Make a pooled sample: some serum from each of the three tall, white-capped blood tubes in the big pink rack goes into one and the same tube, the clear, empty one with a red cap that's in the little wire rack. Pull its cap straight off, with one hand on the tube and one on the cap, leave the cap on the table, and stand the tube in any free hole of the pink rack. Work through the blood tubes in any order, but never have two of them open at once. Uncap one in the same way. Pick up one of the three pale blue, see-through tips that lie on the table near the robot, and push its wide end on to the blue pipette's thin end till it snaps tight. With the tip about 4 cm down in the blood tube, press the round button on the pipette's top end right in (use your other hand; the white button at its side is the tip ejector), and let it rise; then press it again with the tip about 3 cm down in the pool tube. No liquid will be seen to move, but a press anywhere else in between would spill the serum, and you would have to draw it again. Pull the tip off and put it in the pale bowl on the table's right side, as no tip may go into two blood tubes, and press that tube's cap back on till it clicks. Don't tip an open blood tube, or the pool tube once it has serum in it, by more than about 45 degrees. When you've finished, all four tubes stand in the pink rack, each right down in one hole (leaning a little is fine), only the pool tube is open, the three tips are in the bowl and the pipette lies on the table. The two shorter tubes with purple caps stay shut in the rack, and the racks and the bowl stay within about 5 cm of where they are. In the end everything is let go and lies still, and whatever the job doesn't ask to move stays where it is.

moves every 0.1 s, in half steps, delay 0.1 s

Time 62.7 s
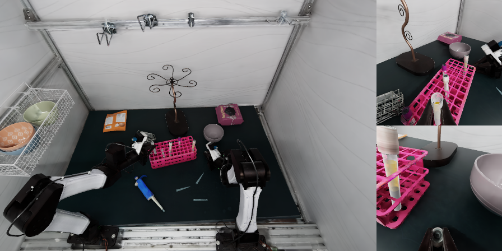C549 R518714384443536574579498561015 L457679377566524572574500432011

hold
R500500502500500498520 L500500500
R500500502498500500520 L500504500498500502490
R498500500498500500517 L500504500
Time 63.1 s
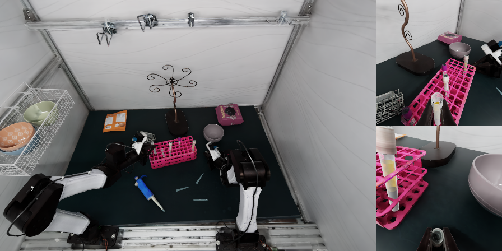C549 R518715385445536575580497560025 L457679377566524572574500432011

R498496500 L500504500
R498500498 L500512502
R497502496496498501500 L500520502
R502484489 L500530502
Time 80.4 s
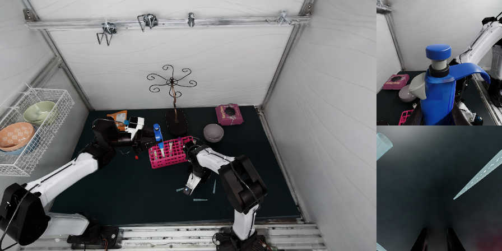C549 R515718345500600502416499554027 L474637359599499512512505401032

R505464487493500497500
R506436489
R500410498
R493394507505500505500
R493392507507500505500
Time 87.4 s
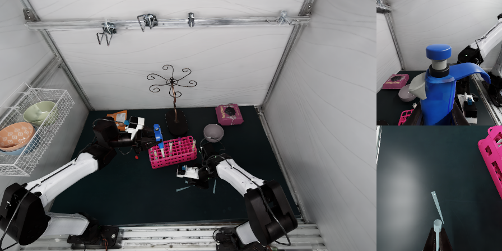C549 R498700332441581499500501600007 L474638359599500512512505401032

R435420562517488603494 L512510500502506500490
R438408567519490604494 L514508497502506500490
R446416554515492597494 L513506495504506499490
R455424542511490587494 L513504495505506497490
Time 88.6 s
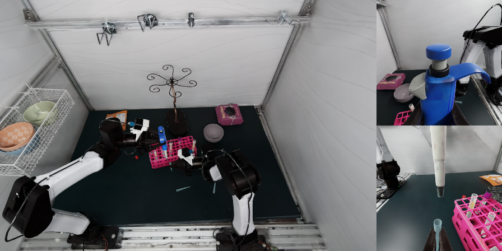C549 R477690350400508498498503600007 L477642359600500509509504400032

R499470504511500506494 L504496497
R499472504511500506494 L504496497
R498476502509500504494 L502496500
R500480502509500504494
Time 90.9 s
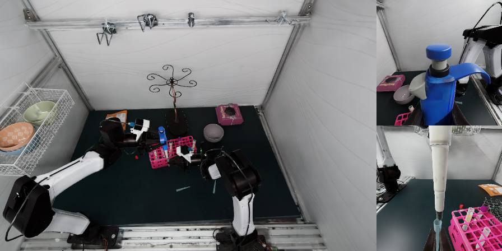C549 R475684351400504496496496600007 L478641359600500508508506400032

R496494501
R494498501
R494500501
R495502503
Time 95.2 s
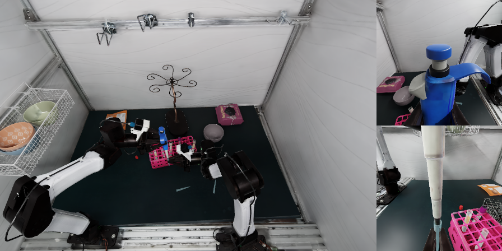C549 R475682352400505497497498600007 L478641358600499507507506400032

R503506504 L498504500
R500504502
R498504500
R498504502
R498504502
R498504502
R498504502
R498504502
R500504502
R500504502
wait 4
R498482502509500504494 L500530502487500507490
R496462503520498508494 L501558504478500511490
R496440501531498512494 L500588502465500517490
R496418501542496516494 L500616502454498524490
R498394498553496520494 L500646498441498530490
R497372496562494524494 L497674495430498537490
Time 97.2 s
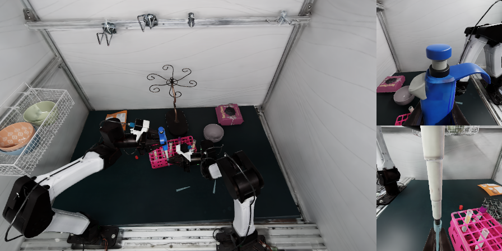C549 R475682352400505497497498600007 L478641358600499507507506400032

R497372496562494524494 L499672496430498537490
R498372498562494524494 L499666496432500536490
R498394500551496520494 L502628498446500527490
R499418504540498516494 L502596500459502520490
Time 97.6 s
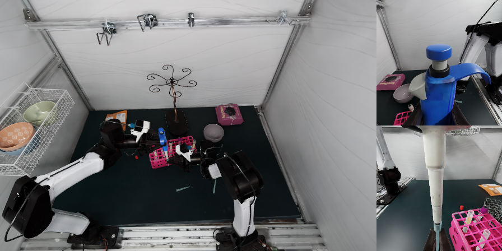C549 R474682351400505496496498600007 L478642358600500508508505400032

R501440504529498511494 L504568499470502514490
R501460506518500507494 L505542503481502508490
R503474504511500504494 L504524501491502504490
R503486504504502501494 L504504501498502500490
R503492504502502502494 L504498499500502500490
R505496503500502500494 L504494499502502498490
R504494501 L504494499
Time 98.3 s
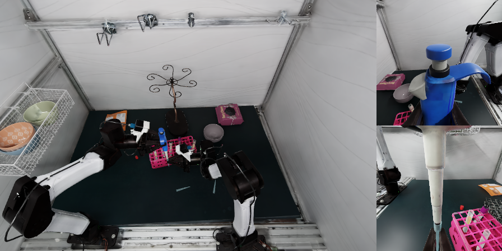C549 R474682351400505496496498600007 L478643358600500508508505400032

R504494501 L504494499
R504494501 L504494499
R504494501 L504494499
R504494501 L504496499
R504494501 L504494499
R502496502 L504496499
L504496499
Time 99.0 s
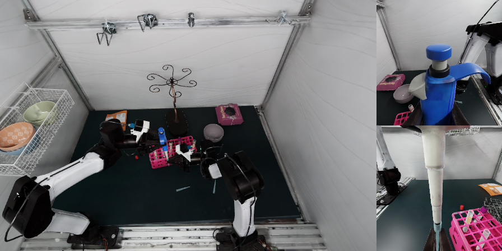C549 R474682351400505497496499600007 L478642358600500508508505400032

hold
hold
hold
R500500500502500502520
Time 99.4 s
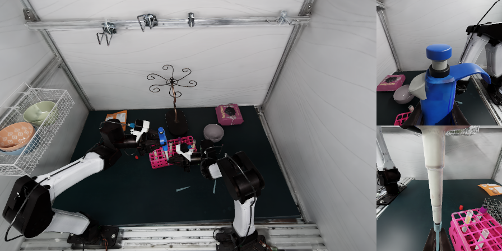C549 R475681352400505497497499600007 L478642358600499508508506400032

R500500500502500502520
R500500498500498500516
R499508496 L500490500
R499512496493498497500 L498484498507500496490
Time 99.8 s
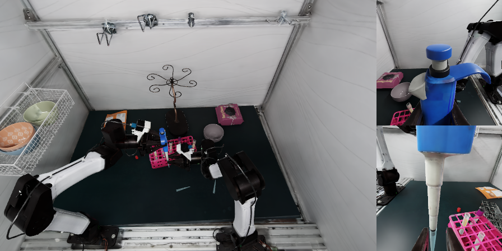C549 R475680352400504498498495600025 L478644359600501507507502400032

R499512496493498497500 L498484498507500496490
R499512496493498497500 L498484500507500496490
R499512494493496497500 L500484498507500496490
R520512500493500497500 L500488498506500499490
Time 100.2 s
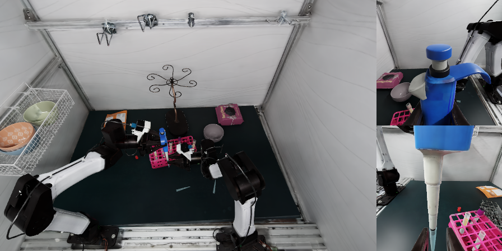C549 R475680352400504498498496600026 L478644359600501507507503400032

R544514507495504497500 L500494498502500500490
R571504510495526493500 L498470502
R587494505494542489500 L499444504504500499490
R582482500495554483500 L481424516510494498490
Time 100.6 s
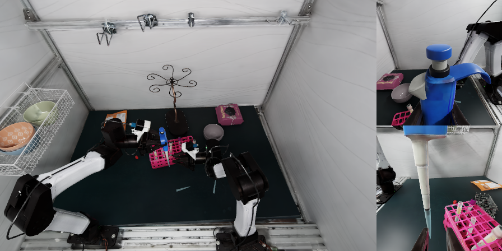C549 R480682355400506503503500600026 L478643359600500507507503400032

R573480508496560478500 L462422524511488496490
R528488539493548473475 L430460538512476498490
R493500565486534470475 L408490549512468498490
R462506585484520469490 L408512549510468498490
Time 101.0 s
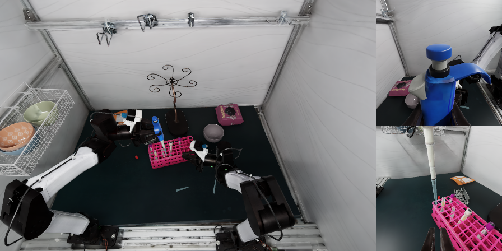C549 R490673356406514531530496595005 L472630364599496514515511402032

R444506585484510471500 L417526543508470498490
R450518565485506476500 L449532533502480500490
R463530548486504480500 L472532524500488502490
R480534522487502484500 L489532518496494503490
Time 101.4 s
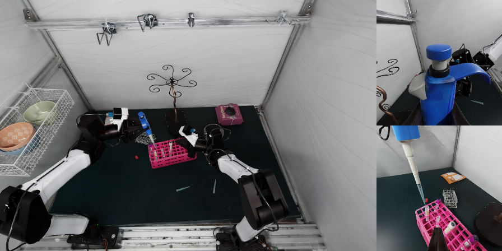C549 R482668369410524536536495593000 L460632371596494528528514405032

R488528511492500489500 L496538521493496504490
R491522504495500495500 L496538521493496504490
R490518502 L495536517493496504490
R490514502 L494526511495496503490
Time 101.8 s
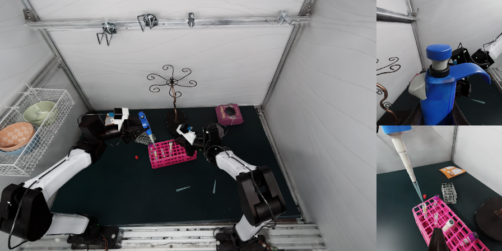C549 R482670371412530536537497593000 L460633372596495528529513405032

R490514502 L494522509
R490512502 L496522509
R495506503 L496522509
R496498503 L496522509
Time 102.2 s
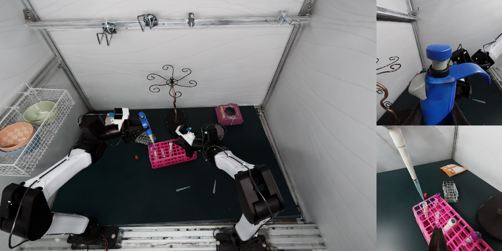C549 R481673371412531535536499593000 L459634372596495529529513405032

R498492502 L496520509
R498492502 L497516507
R498494502 L501510504
R498494502 L500504500
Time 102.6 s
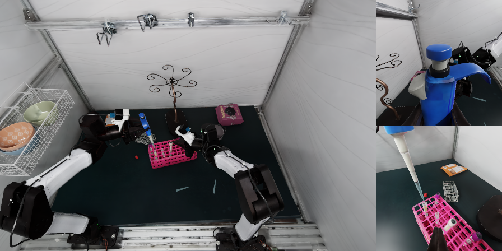C549 R480673371412531535536498593000 L459636373595496529530512405032

R500496502
hold
hold
hold
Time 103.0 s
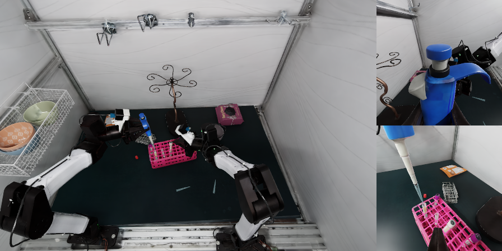C549 R480672372412531535536498593000 L459637373595497530530511405032

hold
L498498500
L495498503502498498490
L495498503
L496498503
L498492502
L498490502
L498490502
L498492502
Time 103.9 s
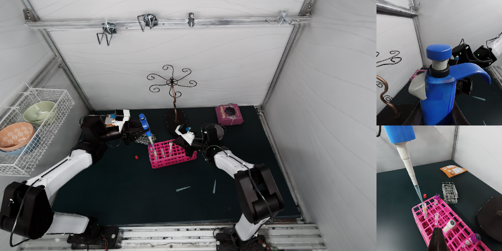C549 R480672372412531535536497593000 L459638373595497530530511405032

L498492502
L498494502
hold
hold
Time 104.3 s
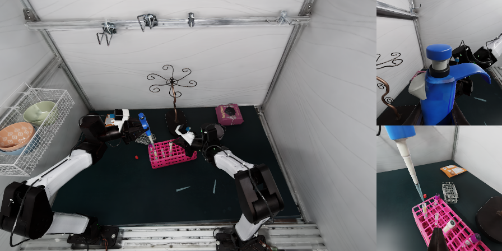C549 R480672372412531535536497593000 L458637374595496531531512406032

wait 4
L500504502498500502490
L501510506496500503490
L500516510495500503490
L500520512492500502490
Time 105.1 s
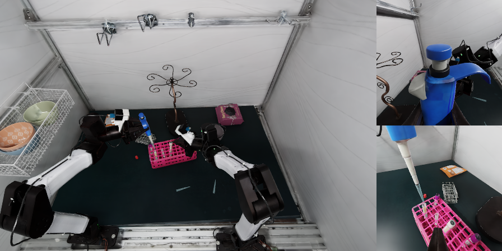C549 R480672372412531535536497593000 L458637374595496531531511406032

L500520510494500501490
L502518510495500503490
L501512506
L500506502
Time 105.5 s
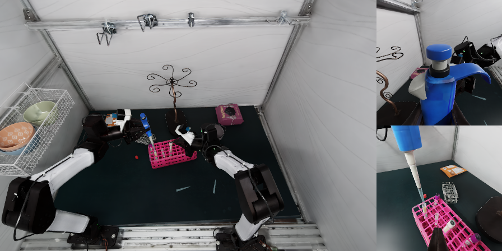C549 R480672372412531535536497593000 L458641376595498531531508405032

hold
hold
hold
R493478497500498502500 L501508504498500500490
R487456496501498504500 L502516510496500501490
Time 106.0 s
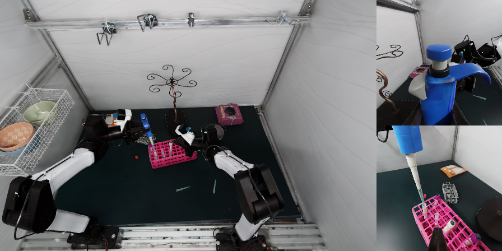C549 R480672372412531535536497593000 L458641376595499531531507405032

R475408495504496509500 L503526514492500502490
R464366491505494515500 L503530516492500502490
R454332483506492521500 L503526514492500502490
R453312477507492523500 L503524514494500501490
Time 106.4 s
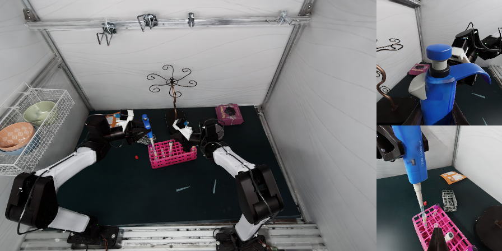C549 R478664373410528535535497594000 L459645378595501531531504405032

R454312475503492524500 L502514508
R456320474500494522500 L501506506
R451354479496494519500
R442382487493496518500
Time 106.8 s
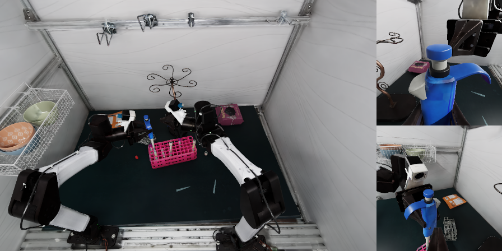C549 R469631372406512531530492595000 L459648379595503531531501405032

R429444502490498510500
R420502520486502503500
R432536528483506497500
R449536529487510496500
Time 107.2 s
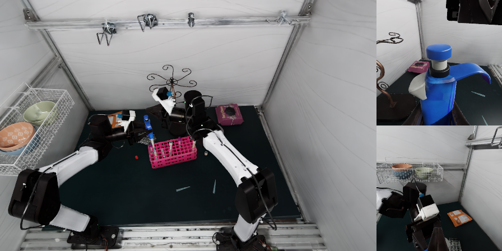C549 R457619370403505525525493597000 L459648379595503531531501405032

R476520521492510500500
R492510512498510502500
R499510506498508502500
R499520504498506502500
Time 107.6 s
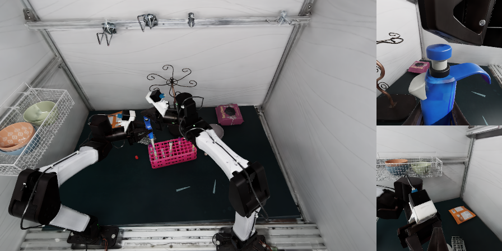C549 R452624373404508527526496596000 L459648380595502531531501405032

R499530504498506502500
R498530502498506502500
R498526502496506501500 L502496498
R500522500494504499500 L501494496
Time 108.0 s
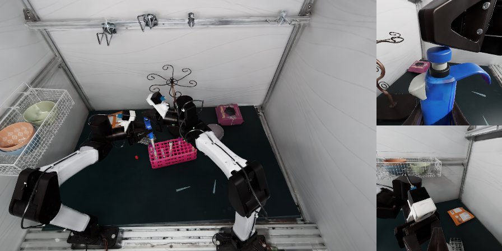C549 R452626373404505527527494596000 L459649380595503532532501405032

R500516500494504499500 L501494496
R500518500491504498500 L501494496
R500518500491504498500 L501494496
R500520500491504498500 L501494496
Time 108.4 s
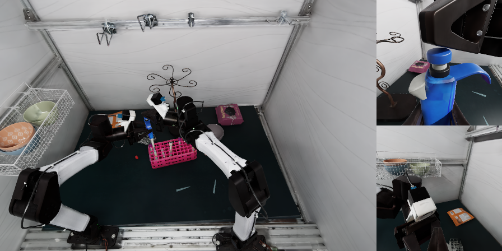C549 R452626373404505527527494596000 L459649380595503532532501405032

R500518500491504498500 L501494496
R500514500493504497500 L501494496
R500506500 L501494496
R500506498 L501494496
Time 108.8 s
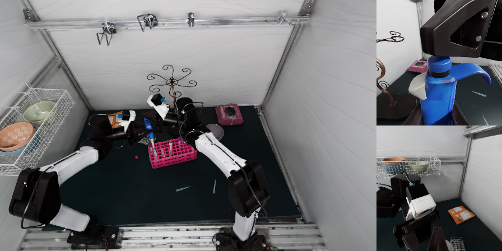C549 R452628374404506528528496596000 L459649380595503532532500405032

R500506498 L501494496
R500506498 L499494496
R500506498 L499494496
R500504498 L499494496
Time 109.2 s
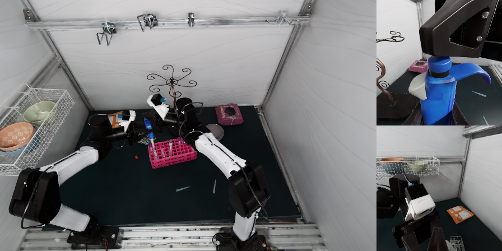C549 R452628374405506530529496595000 L459649380595503532532500405032

R500504498 L501494496
R500504498 L501494496
R500504498 L500494498
R500504498 L500494498
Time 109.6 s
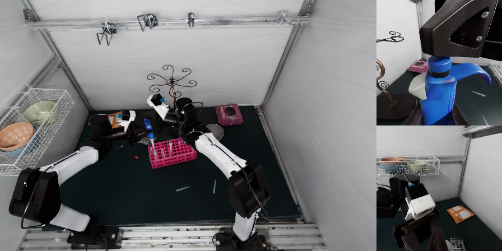C549 R452628374405506530529497596000 L459649380595503532532500405032

R500498500 L500494498
R500490500 L500496498
R500480500 L500496500
R500470500
R505462497
R509454496
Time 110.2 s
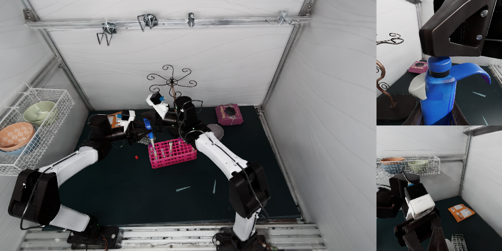C549 R452627373405509529529499596000 L459648380595502532532501405032

R538454488505498503500 L500504502
R565450479507498505500 L500506502
R592446471511498504500 L499490494502498500490
R610442470513498505500 L495476485506498499490
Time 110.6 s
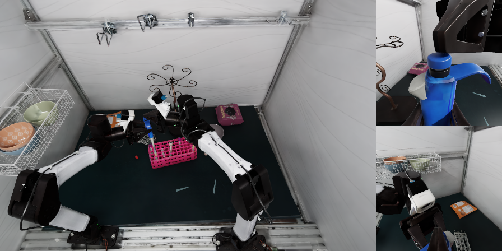C549 R457626371405512528529502596000 L459647379595501531531503405032

R601462474517498503500 L493460475510498498490
R585480475518496500500 L490456471512498498490
R560522484517494493500 L493464477508498498490
R542550496514494489500 L496474482504498499490
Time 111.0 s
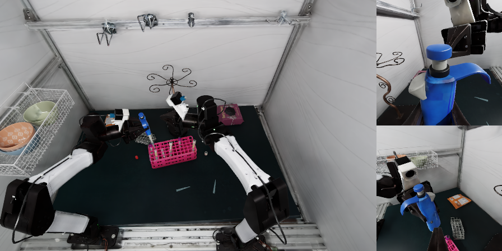C549 R472627368406515530531504595000 L458636374595495531531514406032

R533570504513494485500 L514496507
R532576508515496485500 L526510529494498501490
R531576512517496484500 L540520545490498502490
R530578516515496485500 L544536558488498502490
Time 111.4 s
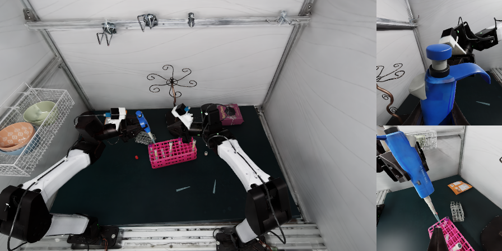C549 R478643367408526528530505595000 L459629372596491528529520407032

R527574521515496485500 L531556555484496503490
R525572524514496487500 L519566545485494505490
R521562522514496489500 L511568536483492505490
R519548523515496491500 L509570535483492505490
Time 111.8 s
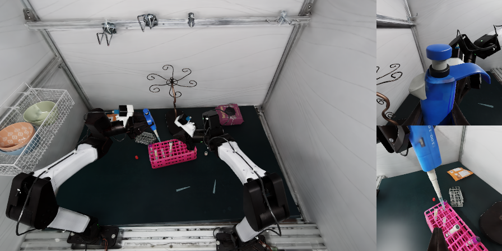C549 R481657368410535527530504595000 L464632376596491526528519406032

R515530524515498495500 L511576535479494506490
R513518524516498497500 L509584537475494507490
R511504522516500499500 L509576533477494507490
R507494523516500501500 L505566525479494506490
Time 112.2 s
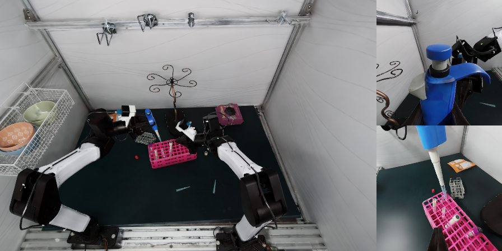C549 R484666368412540525528504596000 L465635379596492527528518406032

R504488522515500503500 L504558522481494506490
R504486522515500503500 L504554520481494506490
R504486522515500503500 L504556520481494506490
R504486522515500503500 L504556520481494506490
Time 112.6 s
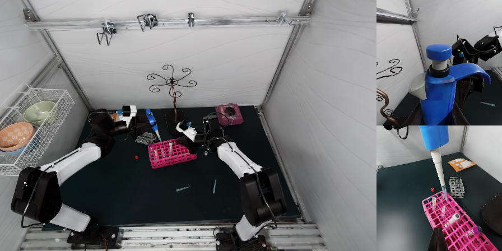C549 R484667368412541525528503596000 L465636380596493527528517406032

R504486522513500504500 L503552516483494505490
R501484516513500504500 L504540511487496505490
R498482511509498504500 L501522506493498504490
R495484505507498503500 L500506502
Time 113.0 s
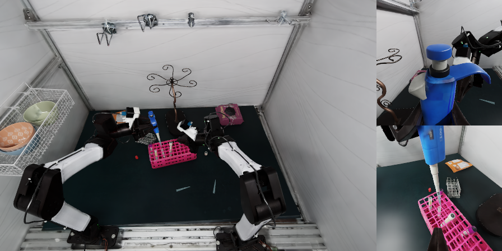C549 R485667370412539527529499596000 L465643382595497530530511405032

R496488503
R498490500
R498492500 L500496498
R498492500 L500496498
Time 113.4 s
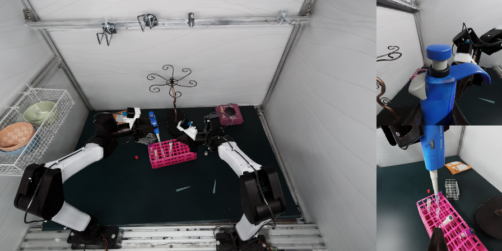C549 R485666371412538527529497596000 L465644382595498531531510405032

R498496500 L500496498
L500496500
L500496500
L500496500
